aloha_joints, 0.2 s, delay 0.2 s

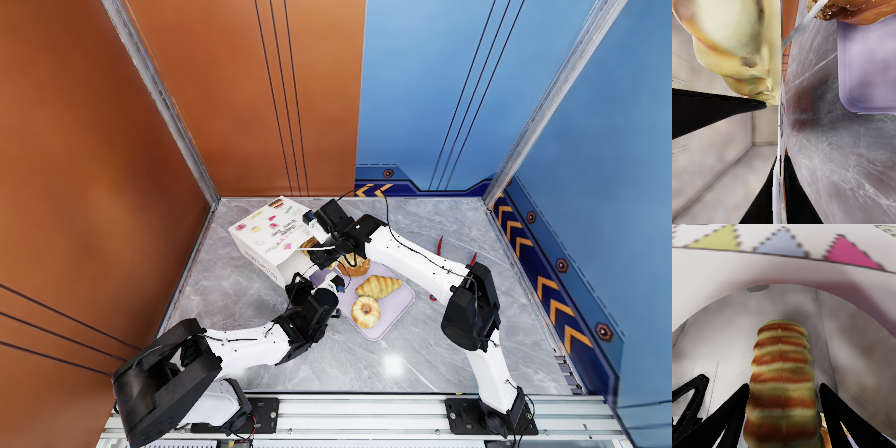R joints 48 127 118 -48 0 1, 381 106 151, 38 40 -84, 72 -69 0, 72. L joints -49 83 28 22 -63 54, 311 174 125, 92 30 -26, -22 -17 -96, 2. Camera -54 60 793, 64 1 -76, 1 -100 0
[-0.847, 1.457, 0.487, 0.384, -1.094, 0.940, 0.02, 0.831, 2.211, 2.057, -0.838, -0.002, 0.011, 0.76]

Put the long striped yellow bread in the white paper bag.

[-0.848, 1.457, 0.487, 0.392, -1.093, 0.940, 0.00, 0.829, 2.158, 2.042, -0.887, -0.005, 0.011, 0.76]
